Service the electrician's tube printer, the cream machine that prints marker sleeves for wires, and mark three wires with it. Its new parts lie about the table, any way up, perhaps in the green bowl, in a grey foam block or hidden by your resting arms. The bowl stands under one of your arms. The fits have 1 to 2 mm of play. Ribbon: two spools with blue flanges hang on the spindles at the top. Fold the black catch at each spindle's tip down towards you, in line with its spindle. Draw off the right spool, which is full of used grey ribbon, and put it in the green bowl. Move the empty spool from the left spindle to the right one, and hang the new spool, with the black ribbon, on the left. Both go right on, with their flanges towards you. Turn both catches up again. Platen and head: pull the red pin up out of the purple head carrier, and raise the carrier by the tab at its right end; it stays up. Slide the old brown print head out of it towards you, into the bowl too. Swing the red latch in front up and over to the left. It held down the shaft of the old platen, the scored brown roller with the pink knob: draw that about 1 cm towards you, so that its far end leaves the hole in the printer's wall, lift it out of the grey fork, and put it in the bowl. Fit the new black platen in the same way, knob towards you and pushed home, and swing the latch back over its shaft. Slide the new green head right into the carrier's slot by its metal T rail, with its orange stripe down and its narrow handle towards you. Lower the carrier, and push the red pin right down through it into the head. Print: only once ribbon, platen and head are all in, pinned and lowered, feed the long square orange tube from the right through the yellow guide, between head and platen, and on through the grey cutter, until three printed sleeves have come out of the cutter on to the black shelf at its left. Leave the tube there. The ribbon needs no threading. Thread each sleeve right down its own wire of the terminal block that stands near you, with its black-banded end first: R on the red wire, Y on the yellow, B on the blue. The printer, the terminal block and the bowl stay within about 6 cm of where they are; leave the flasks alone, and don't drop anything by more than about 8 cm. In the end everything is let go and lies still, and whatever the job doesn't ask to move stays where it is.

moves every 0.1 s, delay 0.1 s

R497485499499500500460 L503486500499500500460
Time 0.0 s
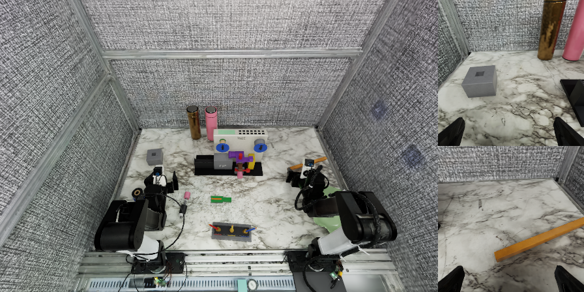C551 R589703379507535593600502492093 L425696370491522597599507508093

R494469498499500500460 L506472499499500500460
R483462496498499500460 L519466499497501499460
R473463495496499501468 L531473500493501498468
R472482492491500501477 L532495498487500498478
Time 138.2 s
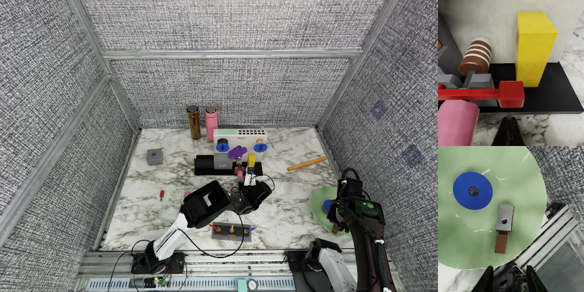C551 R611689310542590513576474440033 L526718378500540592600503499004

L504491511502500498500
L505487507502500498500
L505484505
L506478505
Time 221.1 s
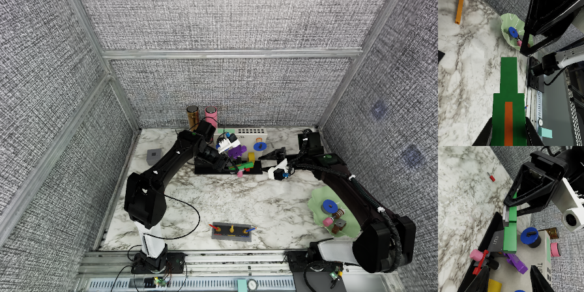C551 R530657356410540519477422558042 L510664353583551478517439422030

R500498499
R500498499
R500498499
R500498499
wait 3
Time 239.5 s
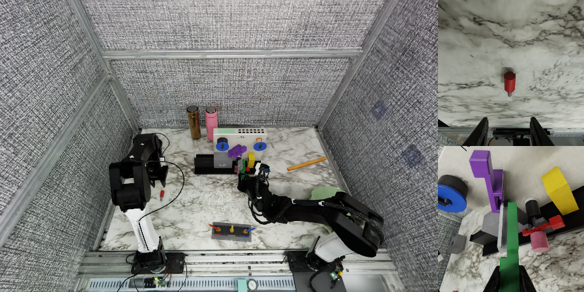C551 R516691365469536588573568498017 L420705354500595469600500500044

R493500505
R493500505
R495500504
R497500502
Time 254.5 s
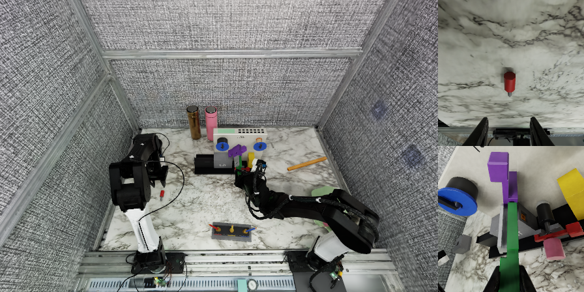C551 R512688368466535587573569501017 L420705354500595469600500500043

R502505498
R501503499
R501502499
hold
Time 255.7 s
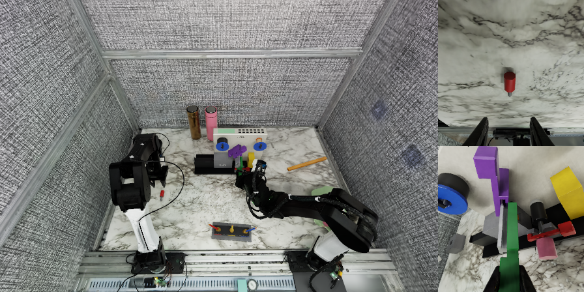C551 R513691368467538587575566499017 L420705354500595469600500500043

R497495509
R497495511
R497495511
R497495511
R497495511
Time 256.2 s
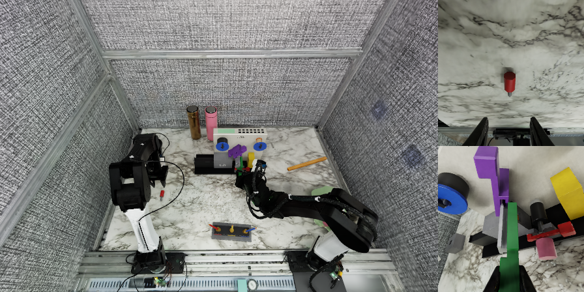C551 R513691368467538587575566499017 L420705354500595469600500500043

R497495511
R497495511
R497495511
R497495511
R497495511
R497495511
R497495511
R497495511
R497495511
R497495511
R499496505
R501496499
R502497493500500503490
R503498488500499503490
R504499482500499503490
R503495482500499504490
R500491485501499505490
R501491491501500504490
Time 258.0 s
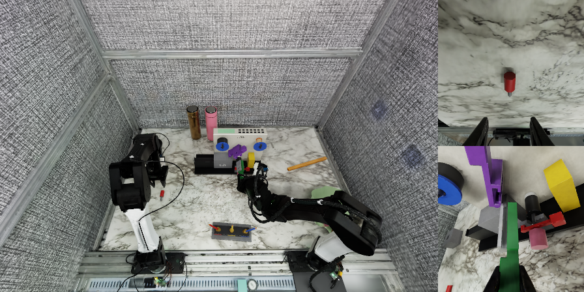C551 R515693364466539585576565500017 L420705354500595469600500500043

R502493495501501504490
R502494497501501503490
R501494497501501503490
R501493497501501503490
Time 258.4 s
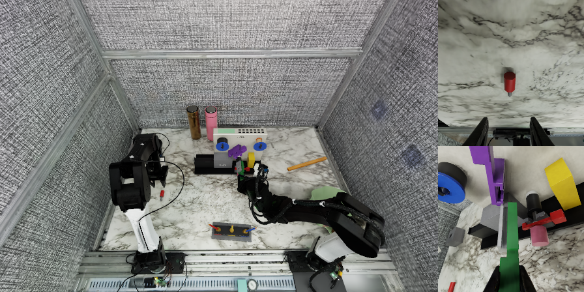C551 R515692363465539585575566500017 L420705354500595469600500500043

R501493497501501503490
R501494498501501503490
R501496499
R501498503
R500499505
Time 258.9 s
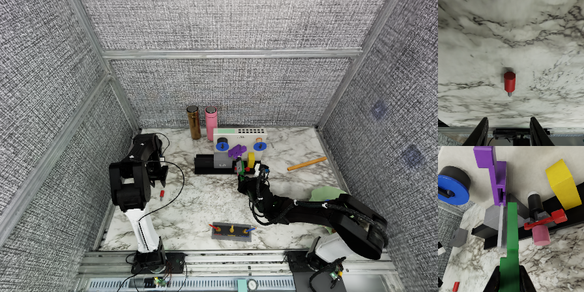C551 R515691362465538586574568500017 L420705354500595469600500500043

R499498508
R498498510
R498498512
R498498514
R495498511
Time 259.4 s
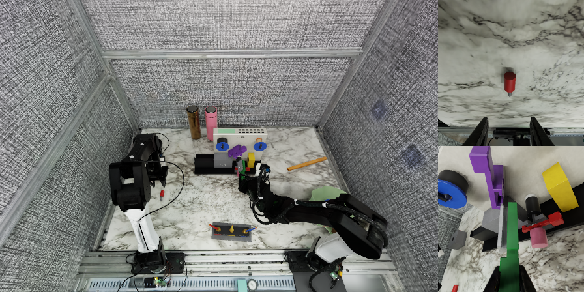C551 R516691364466538586574568499017 L420705354500595469600500500043

R493498508
R492497506
R492497506
R492497506
R492498506
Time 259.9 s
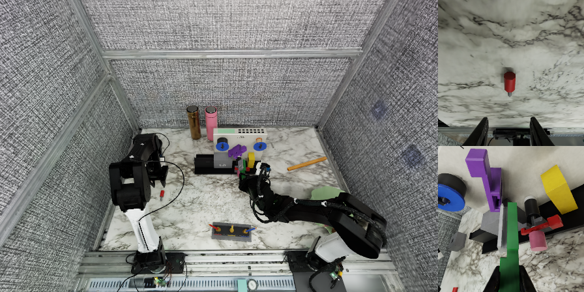C551 R516691365466538586573568499017 L420705354500595469600500500043

R494498505
R497499502
hold
hold
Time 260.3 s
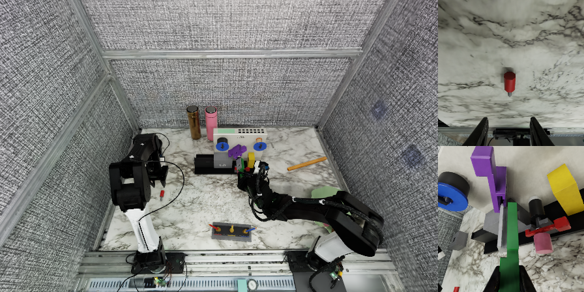C551 R515691366465537586573568500017 L420705354500595469600500500043

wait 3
R500500502
R500500503
R500499505
R500499505
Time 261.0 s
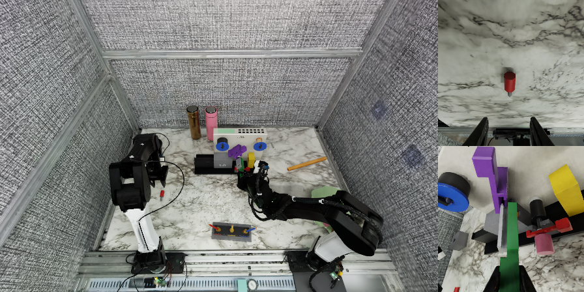C551 R515691367465537586573568500017 L420705354500595469600500500043

R500499503
hold
hold
hold
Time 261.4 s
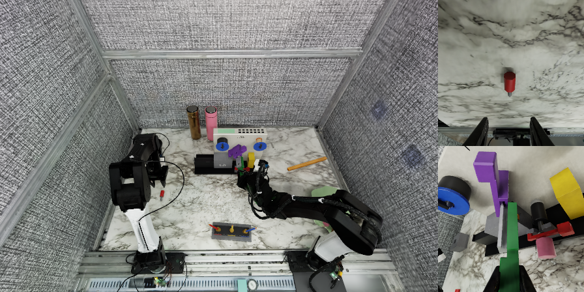C551 R515690368465537586573568501017 L420705354500595469600500500043

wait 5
R500502501
R500503501
R500503503
R500502504
R500500505
R499499505
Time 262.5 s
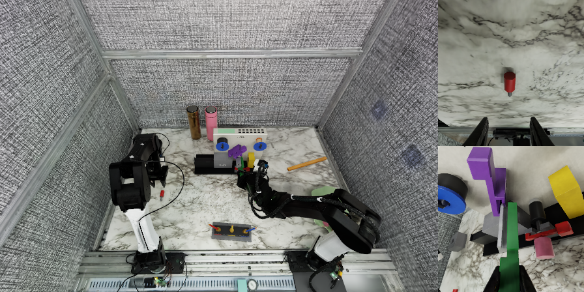C551 R515691368465538586574568500017 L420705354500595469600500500043

R500499507
R501498509
R501497509
R502496508
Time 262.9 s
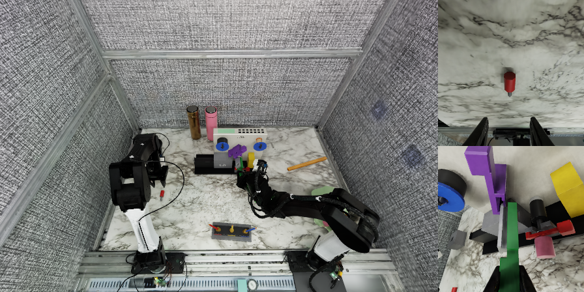C551 R514692368464539585574567501017 L420705354500595469600500500043

R502496508502502501490
R503495508502502501490
R503495509502503501490
R503495508502503501490
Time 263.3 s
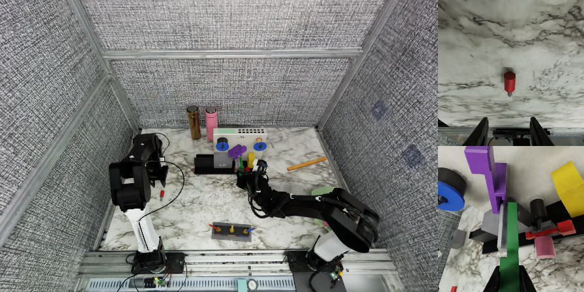C551 R514692368463539584574567501017 L420705354500595469600500500043

R502495508502503501490
R503495508502503501490
R503495508502502501490
R503495508502503501490
R502495508502503501490
R502495508502503501490
R503495508502503501490
R504495503502503501490
R504495497502504501490
R504495492501504501490
R505494487501504501490
R505494483501503501490
R504495479
R505499481
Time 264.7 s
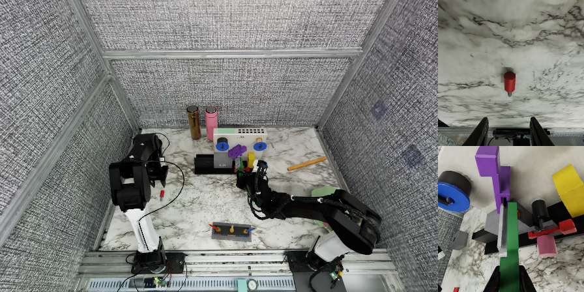C551 R513690366464537586573568502017 L420705354500595469600500500043

R507503486
R508505490
R509505492
R508505492
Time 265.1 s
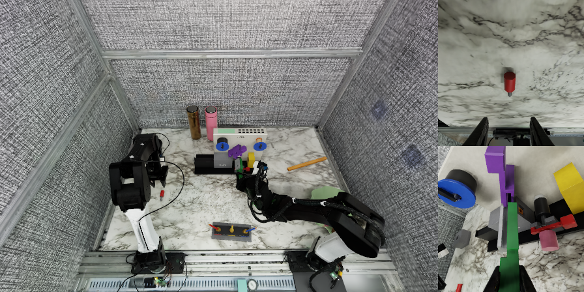C551 R513689364464536586573568502017 L420705354500595469600500500043

R507504492
R507504492
R505503496
R502501502500500500490
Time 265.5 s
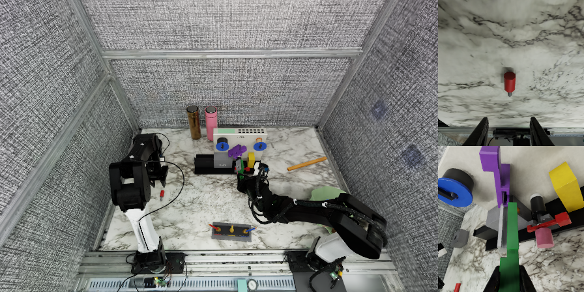C551 R514690363465537586574568501017 L420705354500595469600500500043

R501501506
R500501508
R499501509
R498501510
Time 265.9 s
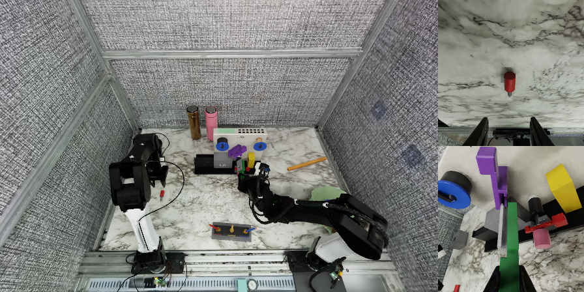C551 R516690364466537586573568500017 L420705354500595469600500500043

R495501508
R494500506
R492498505
R492497505
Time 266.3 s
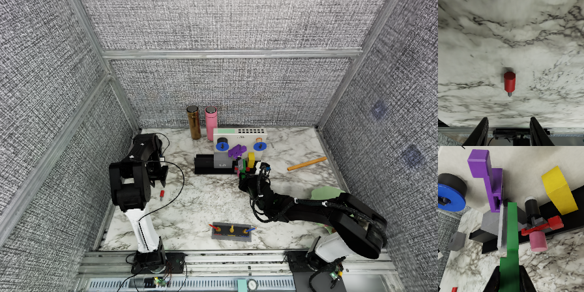C551 R517691365467538586574567499017 L420705354500595469600500500043

R493497505
R493497505
R494497504
R496497503
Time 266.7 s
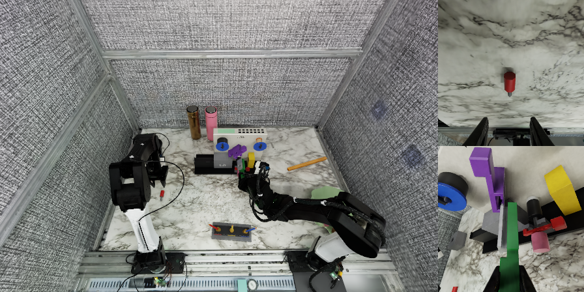C551 R516691365466538586574567500017 L420705354500595469600500500043

R498498502
hold
hold
hold
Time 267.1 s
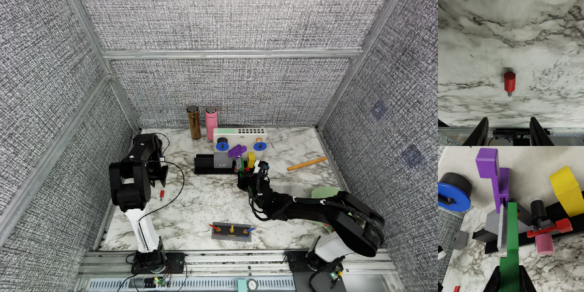C551 R515690366464537586573568501017 L420705354500595469600500500043

hold
R500500501
R500500503
R500500504
R500500504
R500500503
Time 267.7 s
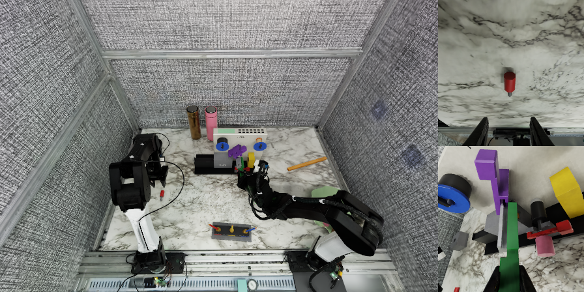C551 R515690367465537586573568501017 L420705354500595469600500500043

R500500503
R500500503
R500500503
R500500502500501500490
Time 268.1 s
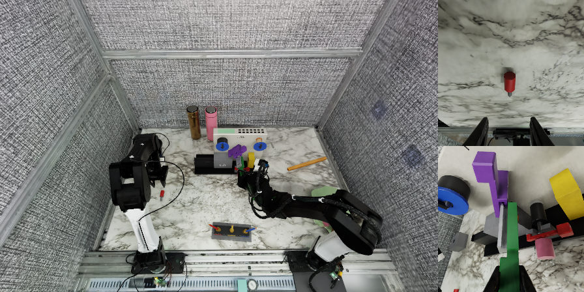C551 R515690368465537586573568501017 L420705354500595469600500500043

R500500502
hold
R501501501
R501501502
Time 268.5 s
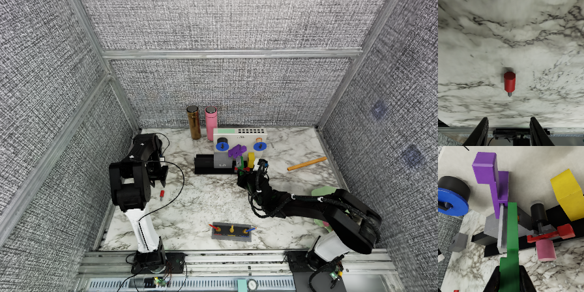C551 R515690369465537586573568501017 L420705354500595469600500500043

R502501503
R501501504
R501501504499500500490
R500501505
R500501505
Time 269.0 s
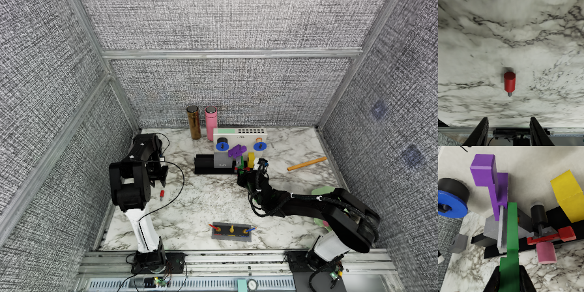C551 R515690370465537586573568501017 L420705354500595469600500500043

R501502503
R501502501
R501502500
R501502500
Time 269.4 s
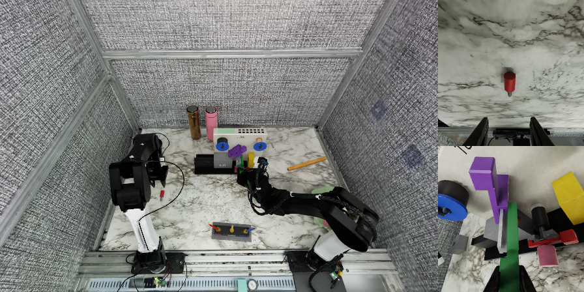C551 R514690371465537586573569500017 L420705354500595469600500500043

R501502500
R501502500
R501502500
R501502499
R501502499
hold
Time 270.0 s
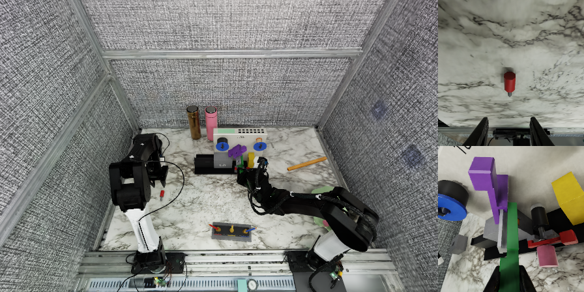C551 R514690371465538586573568500017 L420705354500595469600500500043

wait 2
R500501504
R499500509501499500490
R499500513
R499500514
R499500514
R499500515
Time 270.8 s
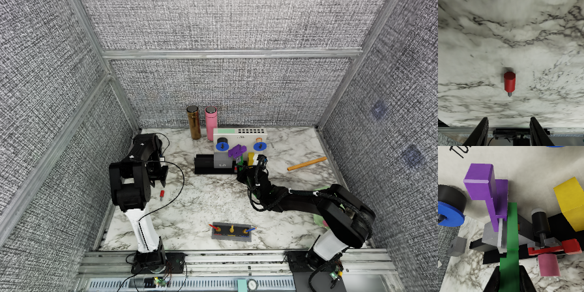C551 R514690374465538586573568501017 L420705354500595469600500500043

R499500514
R500500513
R500500509
R500500509
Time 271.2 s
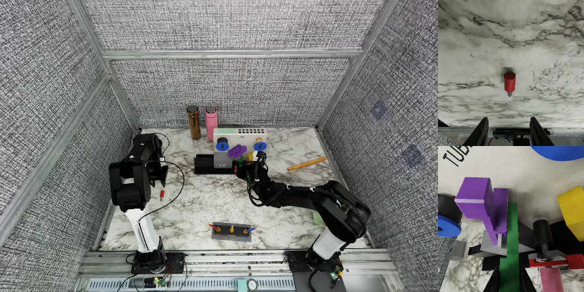C551 R514690379464537586573568501017 L420705354500595469600500500043

R500500509
R500500507
R500500507500501500490
R500501507
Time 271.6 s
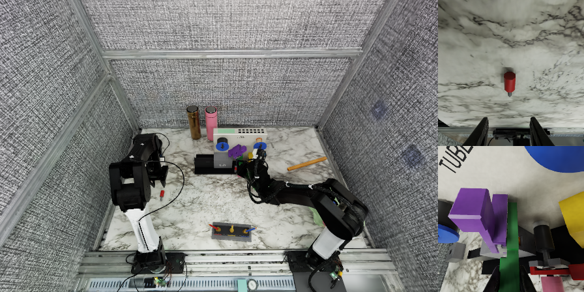C551 R514690382464537586573568501017 L420705354500595469600500500043

R500500507
R500500504
R500500503
R500500503
R500500503
R500500503
R500500503
R500500503
R500500503
R500500503
R500500503
R500500503
R500500503
R500500503
R500500503501500500523
R500500503501500500523
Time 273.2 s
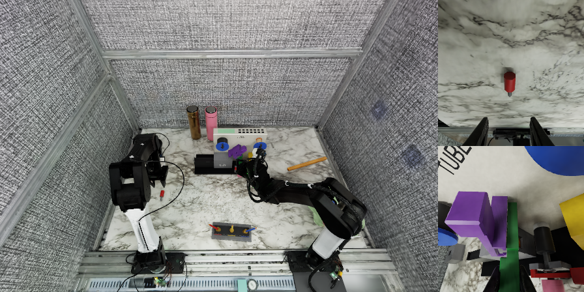C551 R514690383465538586573568500018 L420705354500595469600500500043

R500500503500500500520
hold
R499500497
R499500497
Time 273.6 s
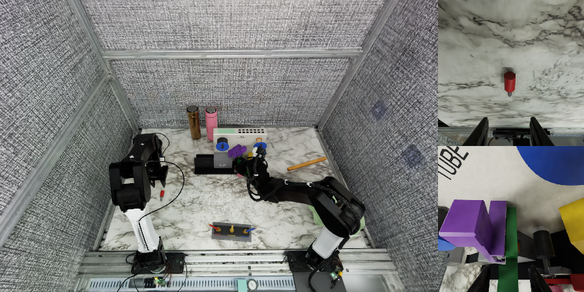C551 R515691384466537586574568500039 L420705354500595469600500500043

R499500497
R506497484499500499500
R513494471498501498500
R514494473
R514490475499502495500
R516493477498503491500
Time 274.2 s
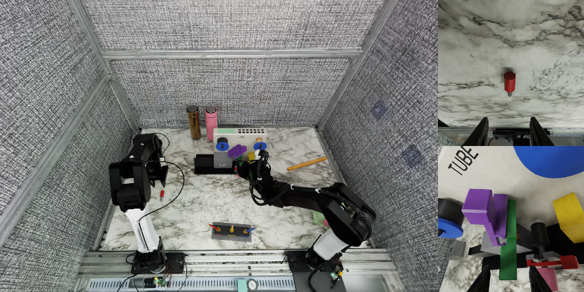C551 R517688378465537586574567501039 L420705354500595469600500500043

R511487482499502485500
R504476489501502482500
R501474497502502477500
R501475500502502473500
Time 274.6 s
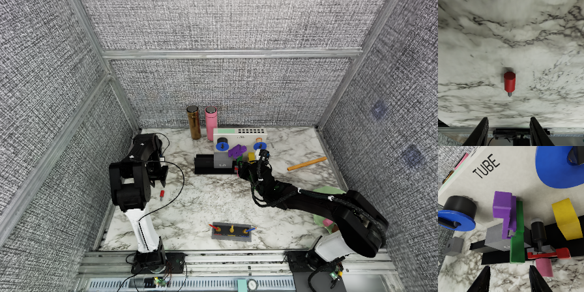C551 R517681374468540586580560502039 L420705354500595469600500500043

R506483499501503470500
R508490499500504467500
R509497499499504466500
R508503500499504465500
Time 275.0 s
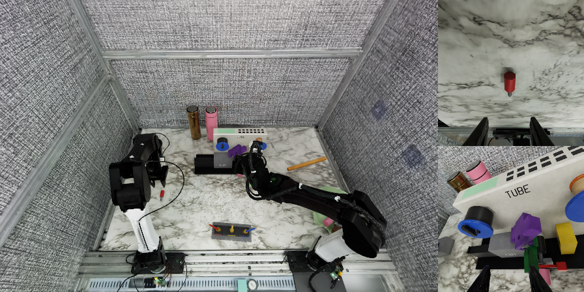C551 R514671376477541588591540505039 L420705354500595469600500500043

R509507499499504464500
R509506499499504465500
R508504499500504465500
R508502500501504466500
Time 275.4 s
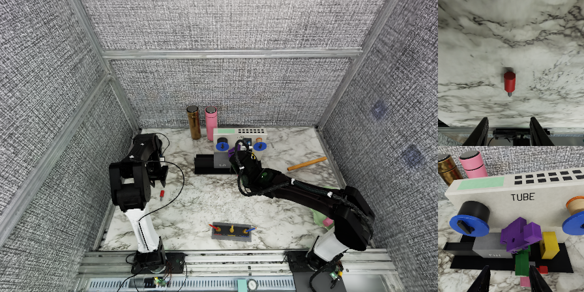C551 R513670376490545589599512505039 L420705354500595469600500500043

R508503500501504466500
R508503500501504466500
R508502500501504466500
R507500500502504466500
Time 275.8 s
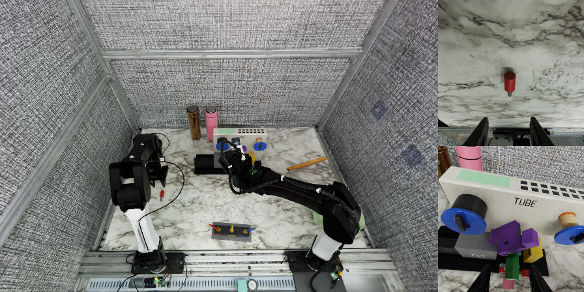C551 R512670377504544590598483504039 L420705354500595469600500500043

R507498500502504466500
R507497500502503466500
R507495500502503466500
R507494500503503466500
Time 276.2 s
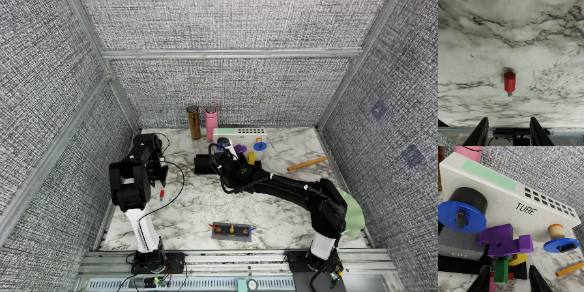C551 R511669378516539591590456504039 L420705354500595469600500500043

R509497504502503472500
R511500506502503479500
R512501507502503485500
R510500508502503489500
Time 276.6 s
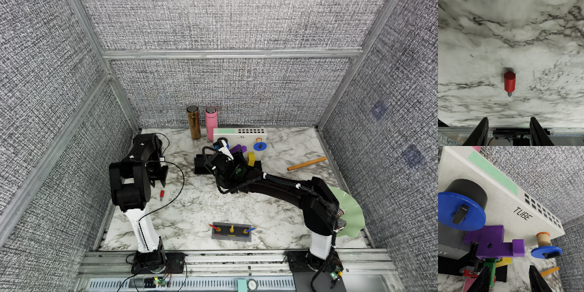C551 R511669379523533591577436504039 L420705354500595469600500500043

R511503509502504491500
R512506509501504491500
R511507508501503492500
R510506505501503493500
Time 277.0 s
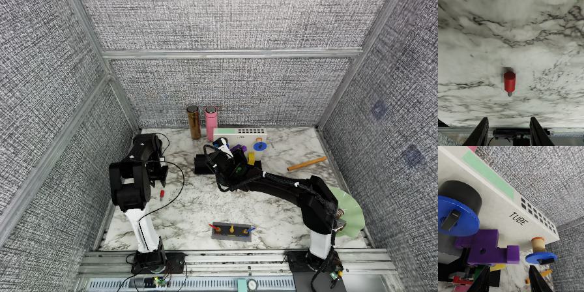C551 R512668382526531592573432503039 L420705354500595469600500500043

R509506502501503495500
R508506500501503496500
R508507500500503496500
R508507499500503496500
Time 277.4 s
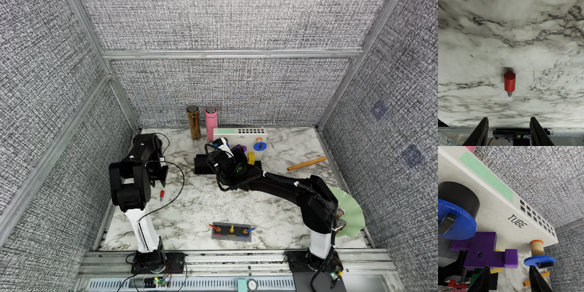C551 R513668383526530592572431502039 L420705354500595469600500500043

R508506499500504496500
R507506499500503496500
R505505500500502497500
R504504499
